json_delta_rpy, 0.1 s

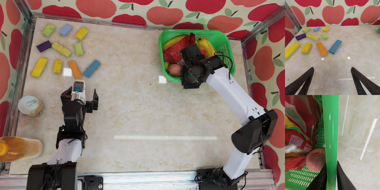R 427 -160 86, 17 -14 -97, -98 -4 -17, 17. L 378 287 68, 88 -8 -46, -10 -99 -1, 89. Camera 149 194 849, 26 -19 -95, -5 -98 19

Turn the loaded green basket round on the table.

{"right": {"position": {"x": -0.1, "y": 0.0, "z": 0.6}, "grip": 0.00}}
